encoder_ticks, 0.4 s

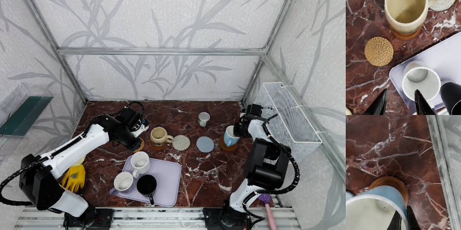R joints -18 99 71 -37 -1 -6, 387 -435 110, 40 -12 -91, -22 -97 3, 9. L joints -34 88 77 -61 -1 7, 281 115 175, 25 -16 -95, -65 -76 -5, 39. Camera -124 -62 877, 64 0 -77, 0 -100 0
1839,3180,2861,1624,2039,1978,9,1664,3055,2929,1355,2037,2130,39

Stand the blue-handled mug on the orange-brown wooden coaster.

1836,3188,2839,1648,2021,1976,0,1664,3055,2929,1355,2037,2130,40
